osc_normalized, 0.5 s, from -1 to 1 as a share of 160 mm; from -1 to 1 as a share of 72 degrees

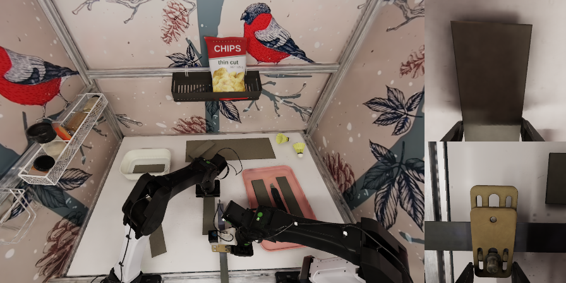R 109 -54 60, -7 31 -95, 100 0 -8, 33. L 328 30 27, 7 -3 -100, -2 -100 3, 50. Camera -62 18 811, 68 -1 -73, -2 -100 -1

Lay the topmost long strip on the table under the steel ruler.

[0.000, 0.000, 0.000, 0.000, 0.000, 0.000, 0.60, 0.002, 0.000, -0.034, -0.001, 0.001, -0.003, 0.12]
